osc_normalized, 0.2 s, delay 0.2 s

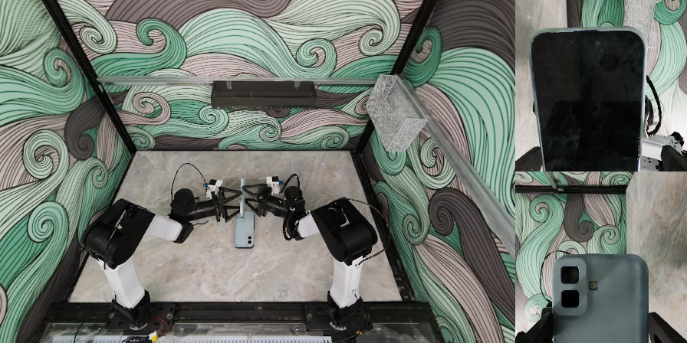R 359 -13 166, 41 91 -4, -2 -4 -100, 74. L 324 10 175, 27 -96 -1, 2 -1 100, 93. Camera -137 -51 883, 65 0 -76, 0 -100 0

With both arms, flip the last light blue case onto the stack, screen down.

[0.000, -0.012, -0.003, 0.000, 0.000, 0.000, -0.20, -0.034, 0.128, -0.022, 0.007, 0.016, 0.007, -0.99]
